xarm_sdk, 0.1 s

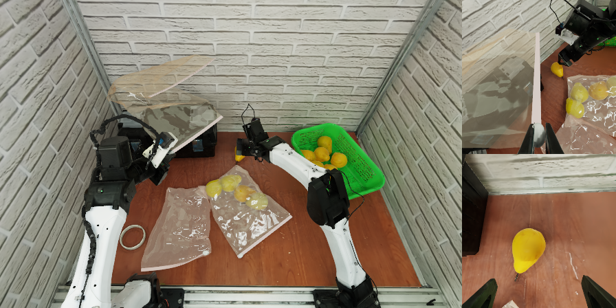R 548 -23 115, 67 11 -74, 6 -99 -10, 90. L 330 242 331, 78 -46 -42, -61 -72 -33, 10. Camera -120 64 895, 63 0 -78, 0 -100 1
right.set_servo_cartesian([548.0, -22.6, 115.2, -172.1, -41.9, -2.1])
right.set_gripper_position(835)
left.set_servo_cartesian([330.2, 241.5, 331.2, -142.1, -57.8, -73.4])
left.set_gripper_position(93)

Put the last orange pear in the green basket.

right.set_servo_cartesian([555.1, -9.2, 122.5, -170.4, -44.9, -5.8])
right.set_gripper_position(843)
left.set_servo_cartesian([330.2, 241.5, 331.0, -142.3, -57.8, -73.2])
left.set_gripper_position(0)
